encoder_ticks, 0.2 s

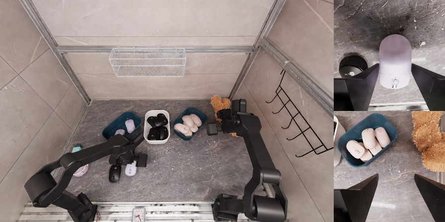R joints -10 82 74 -54 -7 -14, 343 -340 195, 47 5 -88, 11 -99 0, 65. L joints -39 95 59 -54 0 -34, 212 132 48, 0 1 -100, -9 -100 -1, 53. Camera -48 -56 803, 65 -1 -76, -1 -100 0
1939,2983,2892,1428,1966,1891,65,1601,3130,2719,1429,2046,1659,53

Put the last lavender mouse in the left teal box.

1939,2983,2892,1428,1966,1891,67,1602,3114,2746,1390,2046,1660,43
